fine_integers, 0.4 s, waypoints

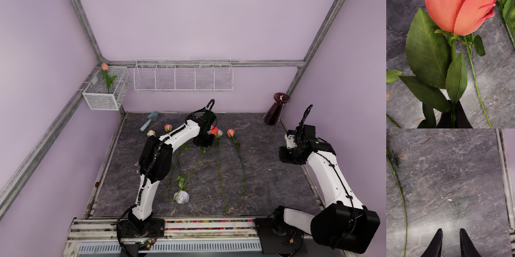R 260 -362 173, 40 -8 -91, -18 -98 1, 24. L 379 -2 114, 20 -25 -95, -35 -92 17, 3. Camera -154 86 866, 66 -2 -75, -1 -100 1
26014,-36189,17311,30146,-2754,6436,2415,37946,-195,11419,28604,-4890,3550,342

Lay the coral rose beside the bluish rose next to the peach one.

26001,-36176,17298,30151,-2748,6417,2445,41405,-1396,10276,29568,1120,4463,0
